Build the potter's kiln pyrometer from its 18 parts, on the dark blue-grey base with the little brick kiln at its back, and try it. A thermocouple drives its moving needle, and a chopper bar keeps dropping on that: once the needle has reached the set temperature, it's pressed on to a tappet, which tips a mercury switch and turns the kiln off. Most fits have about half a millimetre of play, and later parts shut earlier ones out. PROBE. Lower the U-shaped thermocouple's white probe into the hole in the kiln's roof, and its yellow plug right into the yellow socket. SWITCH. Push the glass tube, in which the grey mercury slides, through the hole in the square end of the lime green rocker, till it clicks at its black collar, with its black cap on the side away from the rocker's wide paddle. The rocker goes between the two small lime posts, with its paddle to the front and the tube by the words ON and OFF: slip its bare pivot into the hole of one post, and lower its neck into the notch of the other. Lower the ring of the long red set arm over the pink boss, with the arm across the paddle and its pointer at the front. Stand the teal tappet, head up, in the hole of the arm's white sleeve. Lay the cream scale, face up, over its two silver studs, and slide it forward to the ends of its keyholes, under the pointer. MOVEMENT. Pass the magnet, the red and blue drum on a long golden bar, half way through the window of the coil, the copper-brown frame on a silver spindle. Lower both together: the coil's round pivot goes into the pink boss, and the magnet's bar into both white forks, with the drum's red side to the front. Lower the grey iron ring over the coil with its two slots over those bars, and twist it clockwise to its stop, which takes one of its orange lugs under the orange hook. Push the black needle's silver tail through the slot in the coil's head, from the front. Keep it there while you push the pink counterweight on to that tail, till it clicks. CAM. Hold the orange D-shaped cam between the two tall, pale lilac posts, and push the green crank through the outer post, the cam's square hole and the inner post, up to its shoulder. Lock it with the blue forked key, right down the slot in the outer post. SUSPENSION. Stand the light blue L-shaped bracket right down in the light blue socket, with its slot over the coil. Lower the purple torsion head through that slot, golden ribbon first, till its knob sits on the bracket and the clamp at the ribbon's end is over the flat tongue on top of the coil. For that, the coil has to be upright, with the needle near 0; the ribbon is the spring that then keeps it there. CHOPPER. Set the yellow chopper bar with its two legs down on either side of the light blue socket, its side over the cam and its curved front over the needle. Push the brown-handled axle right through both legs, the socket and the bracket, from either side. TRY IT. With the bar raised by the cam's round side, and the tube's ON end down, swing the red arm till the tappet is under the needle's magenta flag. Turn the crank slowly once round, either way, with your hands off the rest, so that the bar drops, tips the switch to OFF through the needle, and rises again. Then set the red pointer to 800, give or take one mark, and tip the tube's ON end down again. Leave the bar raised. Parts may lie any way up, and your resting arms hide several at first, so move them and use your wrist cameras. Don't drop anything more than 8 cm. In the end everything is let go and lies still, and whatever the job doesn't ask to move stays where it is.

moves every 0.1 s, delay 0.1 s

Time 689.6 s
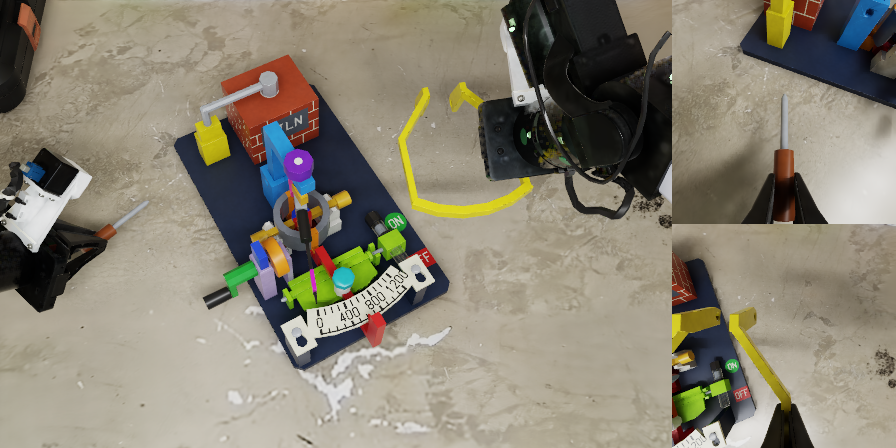C563 R545632342499585553598492516006 L439666331556566549573488433013

R453477502497486502495 L542470523516518498490
R452478500497486502495 L542472522517517497490
R452479498497486503495 L542472522517517497490
R453481496497485503495 L541472522518516496490
R455483495498486503495 L530475523518512496490
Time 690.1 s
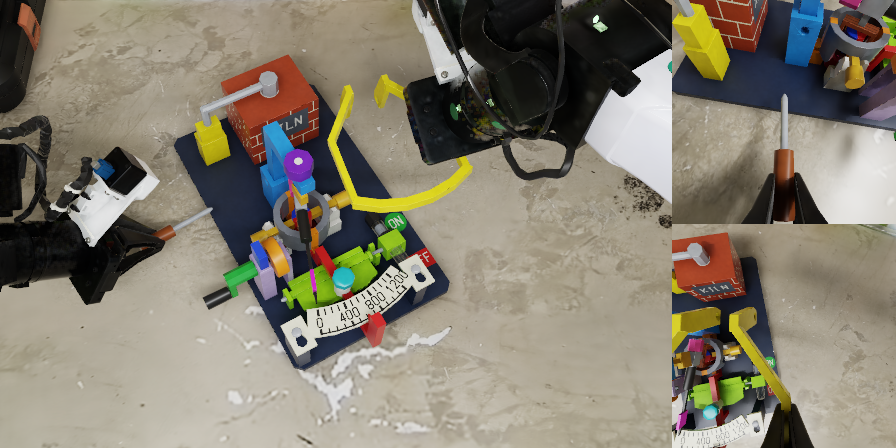C563 R530627343491588547595492531006 L454666331565565538559488420013

R460485494499488503495 L519479522517508496490
R465487495499490503495 L511482521516505496490
R470487496500491503495 L509483520515504496490
R474487498501493504495 L508484518514504496490
R481487499501495504495 L508483517513504496490
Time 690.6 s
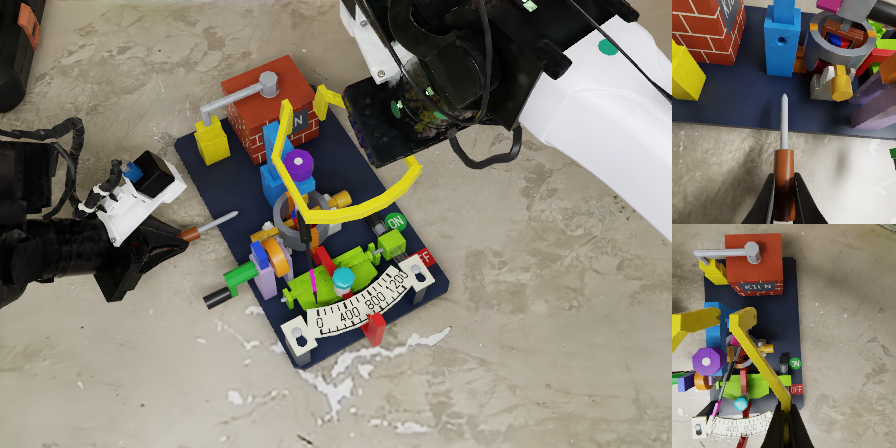C563 R516625341485590542589494544006 L460668332569564534552490415013

R485491501502496504495 L508481517513504496490
R487493503503497504495 L508479517514504496490
R487497504503497504495 L508478517514504496490
R486499504503497504495 L507478517513503496490
R486501504503497505495 L506480515512503497490
